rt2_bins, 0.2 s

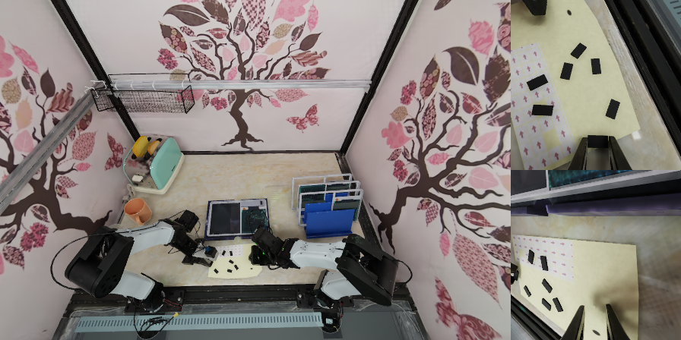R 138 -47 20, 16 52 -84, 8 -85 -51, 19. L 127 128 20, -28 -57 -77, -93 35 7, 18. Camera -127 -62 892, 64 0 -77, -2 -100 -1

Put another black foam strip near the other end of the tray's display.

0 128 128 128 128 128 128 204 129 127 143 127 127 129 216
